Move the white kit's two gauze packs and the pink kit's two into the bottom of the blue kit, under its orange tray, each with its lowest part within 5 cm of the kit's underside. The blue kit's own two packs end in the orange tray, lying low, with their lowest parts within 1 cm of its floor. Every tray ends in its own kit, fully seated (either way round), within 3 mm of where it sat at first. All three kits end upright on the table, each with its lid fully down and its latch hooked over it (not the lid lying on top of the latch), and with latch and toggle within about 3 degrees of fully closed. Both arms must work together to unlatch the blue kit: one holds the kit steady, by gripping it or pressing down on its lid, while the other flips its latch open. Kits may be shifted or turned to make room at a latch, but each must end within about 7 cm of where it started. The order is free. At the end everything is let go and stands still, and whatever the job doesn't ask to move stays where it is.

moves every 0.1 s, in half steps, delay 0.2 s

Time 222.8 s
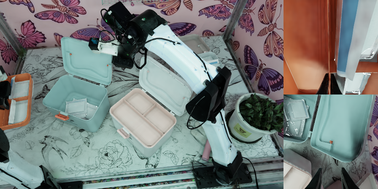C556 R479635378464586535511467594030 L383650338498600500595502530002

R578412507515476511500
R582420506513476509500
R584426504513476507500
R586434502512476505500
R587440498512476505500
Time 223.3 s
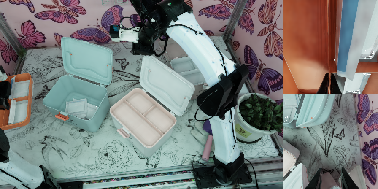C556 R495629387462585536505463593030 L383650338498600500595502530002

R585446492510476505500
R583450490510476505500
R580454486508476505500
R578460483506476505500
R576466481504476502500
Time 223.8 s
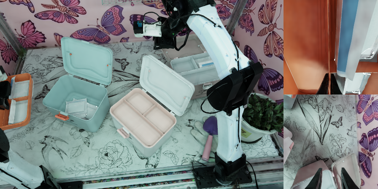C556 R513630394464587533499464593030 L383650338498600500595502530002

R575470477504476502500
R575476477502476502500
R573482477500476504500
R570482479502476504500
R568492480500476504500
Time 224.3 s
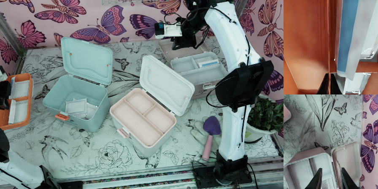C556 R531634397466590528491467594030 L383650338498600500595502530002

R564500480500476504500
R564504484499478506500
R563510488499478506500
R563510492499478506500
R561512492501480508500
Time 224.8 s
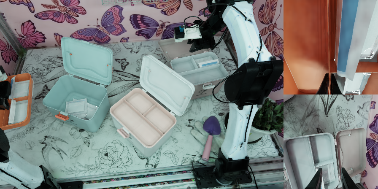C556 R549639398467592523484471594030 L383650338498600500595502530002

R557510489501480508500
R549504489501482510500
R535494491505484511500
R523490490505488511500
R515482487505490511500
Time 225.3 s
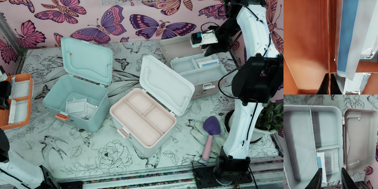C556 R564646400468593519479474594030 L383650338498600500595502530002

R511482487505492511500
R507482489503492510500
R505484488503494510500
R503482488503494510500
R503476488505496511500
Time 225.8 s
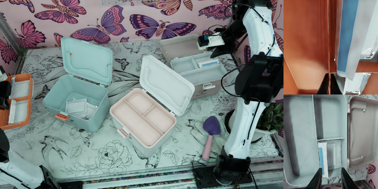C556 R571649401467593517477474594030 L383650338498600500595502530002

R503476488505496511500
R499476488503496512500
R493476487503496512500
R489474487503494512500
R487468487505494511500
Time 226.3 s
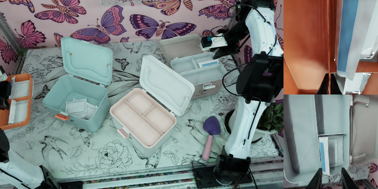C556 R574651401468593517478475594030 L383650338498600500595502530002

R485466487505496511500
R487464487507496511500
R489466487507496509500
R493468489507498507500
R495470491506498503500
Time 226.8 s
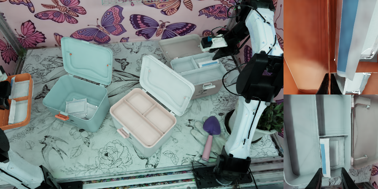C556 R573651401465592516477475594030 L383650338498600500595502530002

R495476493
R496486496
R498496500
hold
R500504502
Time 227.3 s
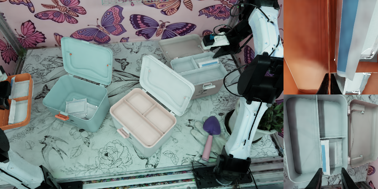C556 R572647399462591518477472593030 L383650338498600500595502530002

R502504502
R502504502
R502504502
R502504502
R502504502
R502504502
R502504502
R502502502
R502502502
R502502502
R502504500
R502504500
R502504500
R502504500
R502504500
R502504500
R500526504494500501500
R497548510488498503500
R495562510484498502500
R495568510482498502500
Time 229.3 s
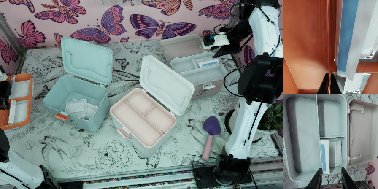C556 R573647400463591518477472593030 L383650338498600500595502530002

R495558510488498503500
R495546512492498501500
R494542501490498501500
R493544493488498503500
R491538489488498503500
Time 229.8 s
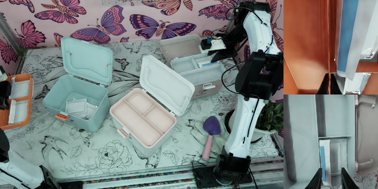C556 R573657402462592511477479595030 L383650338498600500595502530002

R490528499492498501500
R491520509
R491518515
R489514511
R490510501
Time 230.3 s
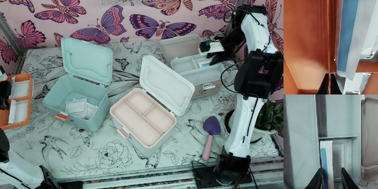C556 R573661402461592508477482596030 L383650338498600500595502530002

R490508495
R490514495
R490522495
R491528493
R491526493
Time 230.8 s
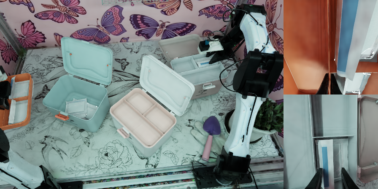C556 R573661404462592509476481595030 L383650338498600500595502530002

R491520493
R492508497
R492506497
R492506495
R494504495
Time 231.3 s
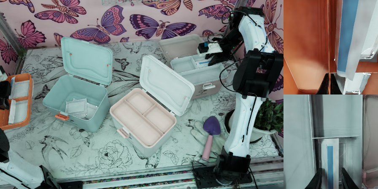C556 R572664404461592507476482596030 L383650338498600500595502530002

R498504498
hold
hold
R503500492502502500487
R505500486502502500487
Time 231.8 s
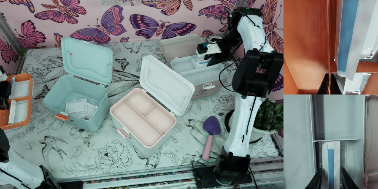C556 R572665403461592506476483596030 L383650338498600500595502530002

R505496488502500500476
R506490501506500501483
R506488503506500501486
R506488503504500500486
R506488503506500501486
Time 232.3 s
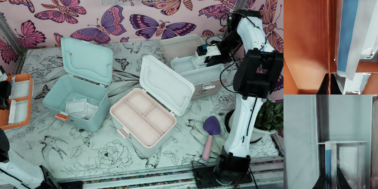C556 R571666401461592504476485596015 L383650338498600500595502530002

R506468497506500501490
R505450488506500499490
R503430492512500499490
R504414496516500498490
R504426496516500498490
R504448496510500499490
R503472492
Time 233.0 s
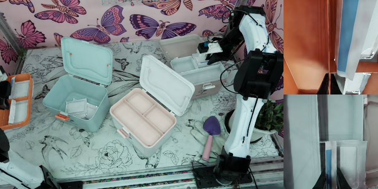C556 R571660401461592508476481595015 L383650338498600500595502530002

R505482494
R504486496
R504488496
R504490496
R502492498
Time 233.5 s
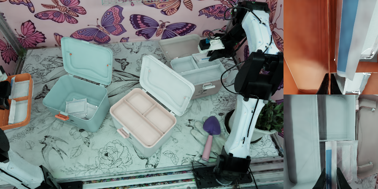C556 R571656401462592511476479595015 L383650338498600500595502530002

R502492500
R500494500
hold
hold
hold
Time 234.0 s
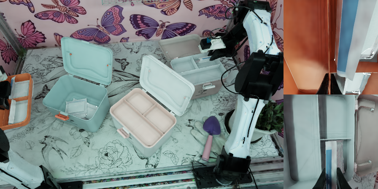C556 R572655401462592511476479595015 L383650338498600500595502530002

R498468498510500499490
R498438498520500498490
R499398492530504497490
R499372488536510497490
R479368486534516501490
R459374488529520507490
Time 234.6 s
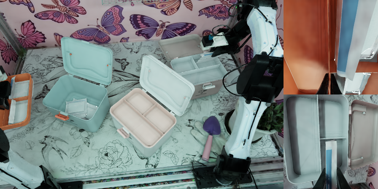C556 R572646399463591519475471592015 L383650338498600500595502530002

R433390486521522514490
R409404483514522519490
R396410478512520523490
R396408476512522525490
R398404476513522527490
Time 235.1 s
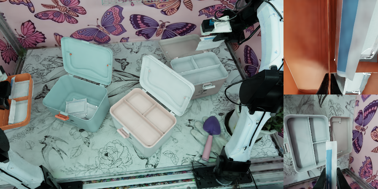C556 R563622394463585538485454587015 L383650338498600500595502530002

R400400478515522528490
R399406480515520530490
R399408482515520530490
R399416482515520530490
R395416484515520532490
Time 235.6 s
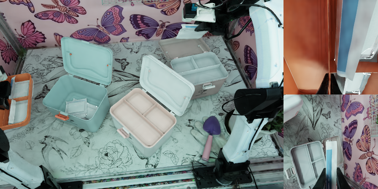C556 R542604386455575547498446584015 L383650338498600500595502530002

R403428487511520531490
R412434494511520529490
R422444499509520527490
R420456498506518525490
R416458498506518525490
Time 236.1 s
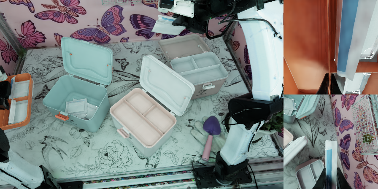C556 R522594378447567552509443582015 L383650338498600500595502530002

R414462498504516524490
R409480503500516522490
R405498507496518520490
R401512511492518517490
R424512521495516514490
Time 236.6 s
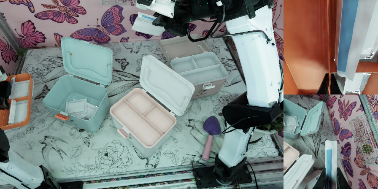C556 R507588370442561553517445582014 L383650338498600500595502530002

R425520523495516512490
R422522521495518512490
R407528509493516511490
R420522513495512510490
R422532517495516510490
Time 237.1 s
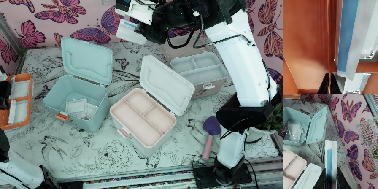C556 R494593367442563551522452585014 L383650338498600500595502530002

R422534517495518510490
R409538505495518510490
R423524509497514510490
R424536515495516508490
R424544515495518508490
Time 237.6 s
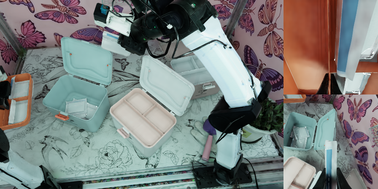C556 R482600363444567548525458587014 L383650338498600500595502530002

R413548506495518508490
R425534505497514510490
R423542509497516510490
R423548511497520510490
R411558504495520508490
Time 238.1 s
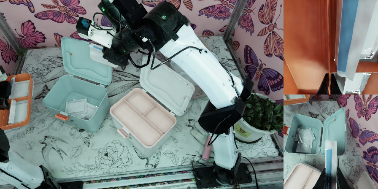C556 R472608360447571547528463588014 L383650338498600500595502530002

R421550505497516508490
R423554505497516506490
R431548505499518508490
R428548501499516510490
R428548499499514508490
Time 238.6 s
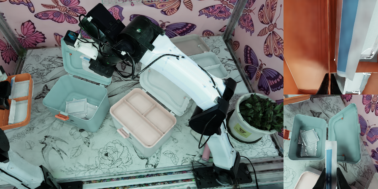C556 R463618358452575546533467589014 L383650338498600500595502530002

R436548502499512506490
R443544505501512506490
R449530505503510508490
R453522504505510509490
R455524504503508508490
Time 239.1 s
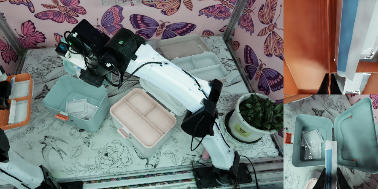C556 R456626355454577545535470588014 L383650338498600500595502530002

R455530504503508506490
R455534506504508504490
R455534506504506502490
R457534504504506502490
R461522506504506504490
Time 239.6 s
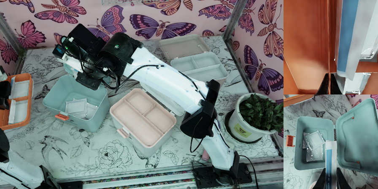C556 R454628354454577545537470588014 L383650338498600500595502530002

R467510507505506509490
R469506507505506509490
R471506507505506509490
R473504507505506509490
R473504507505506507490
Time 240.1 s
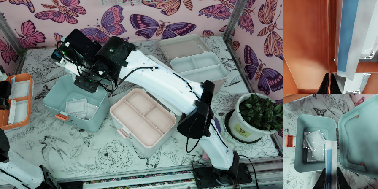C556 R452631354455578544536470588014 L383650338498600500595502530002

R475506506505506507490
R481508506504504504490
R487506507
R493504505
R498506504
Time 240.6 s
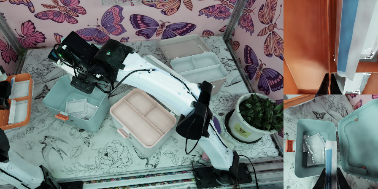C556 R449631354454575547539470587014 L383650338498600500595502530002

R502506502
R502504500
hold
hold
hold
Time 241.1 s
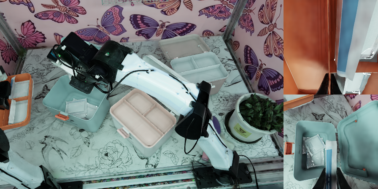C556 R448632355454575548540469586014 L383650338498600500595502530002

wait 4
R498530504497498492490
R495560510493498485490
R493562509493498485490
R491568513493498487490
R490562519493498489490
R488560521493498491490
R486574525493498491490
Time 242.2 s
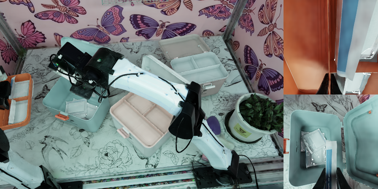C556 R447643355461580545537469587014 L383650338498600500595502530002

R486578523493496489490
R486566519495496493490
R486568517497496494490
R489570515496498496490
R488568501496498496490
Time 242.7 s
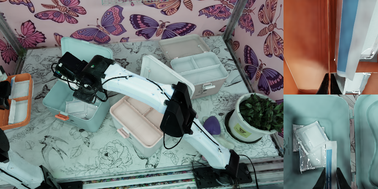C556 R445659360469585542536470588014 L383650338498600500595502530002

R487564491494500495490
R480542476
R479522470
R478510460
R480506460
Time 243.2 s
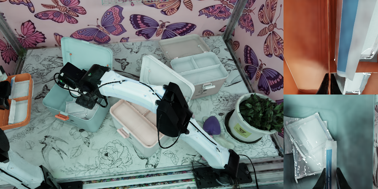C556 R445671360473588539535471589014 L383650338498600500595502530002

R485506466
R490502477502500500490
R492498483
R492498483
R492500481
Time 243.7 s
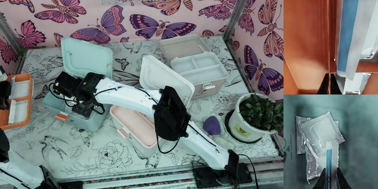C556 R442674353473588538533472590014 L383650338498600500595502530002

R492500481502498500490
R495500485
R497498492
R499498494
R498494496
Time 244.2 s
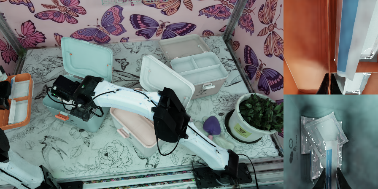C556 R441674351473588538533471590014 L383650338498600500595502530002

R498494496
R498492496
R498492496
R498492496
R498490498
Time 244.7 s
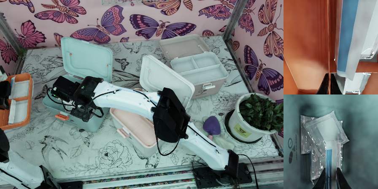C556 R441675351473588539533471590014 L383650338498600500595502530002

R498490500
R500490502
R500490502
R500490500
R500490500
R500492500
R500492500
R500492502
R500492500
R500492500
R500492500
R500496500
hold
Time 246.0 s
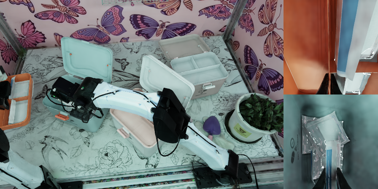C556 R441675350473588539533470590014 L383650338498600500595502530002

hold
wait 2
R500502500498500500517
R500502500498500500517
R500502500500500500514
hold
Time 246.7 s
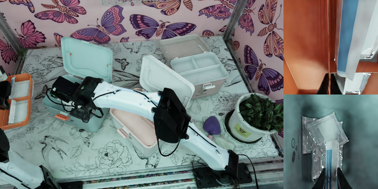C556 R441674350472588539533470590023 L383650338498600500595502530002

hold
hold
R520474496496500496500
R541446490495502489500
R543400496498508498471
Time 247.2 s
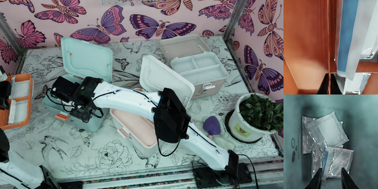C556 R441674350473588539533470590030 L383650338498600500595502530002

R533356507503512512471
R554354519504524516489
R582372528503534514500
R609402533501542508500
R623424542499548506500
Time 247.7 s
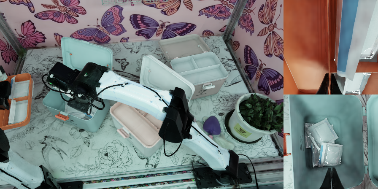C556 R445654350469586541539472588000 L383650338498600500595502530002

R627438542499550506500
R623440538501548508500
R621440534503548510500
R621436534505546515500
R621436534506546517500
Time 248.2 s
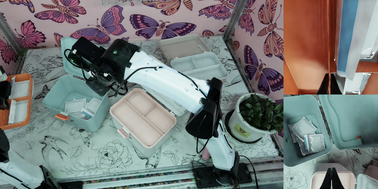C556 R467636355475583550564475573000 L383650338498600500595502530002

R621436536508546517500
R607446532508542517500
R594456529509536515500
R584468526507532513500
R580474528507532513500
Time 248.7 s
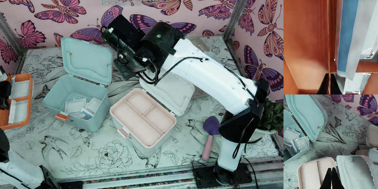C556 R490621360479578560584482552000 L383650338498600500595502530002

R582476530509534515500
R580478530509534515500
R581486532509534515500
R581494534509536515500
R575504533507534513500
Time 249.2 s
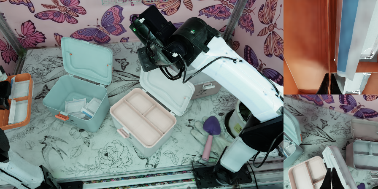C556 R506615363485574566594489534000 L383650338498600500595502530002

R573512535505534513500
R573520537505532511500
R565522534503530508500
R551530531503522506500
R534532527505516507500
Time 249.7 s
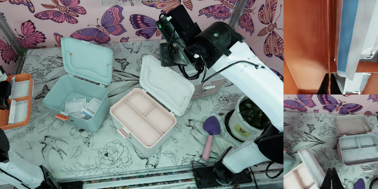C556 R523617367494572570599496513000 L383650338498600500595502530002

R522534524504510504500
R512528519504506504500
R504522516502504502500
R503524512
R503520512
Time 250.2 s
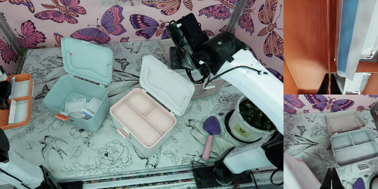C556 R530624370500571570600497503000 L383650338498600500595502530002

R503520510498502500500
R503518510
R503520508
R505524507498500498500
R503516506
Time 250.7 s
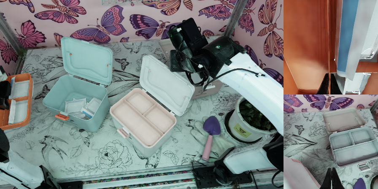C556 R531627370501571570600497502000 L383650338498600500595502530002

R499508508
R497504510
R499504510
R499506508
R499506508
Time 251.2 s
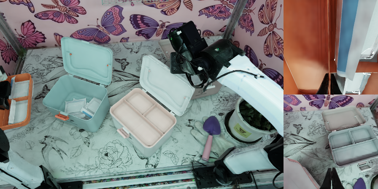C556 R532629370501572570600497502000 L383650338498600500595502530002

R497506506
R498506504
R498506504
R498506504
R498506502
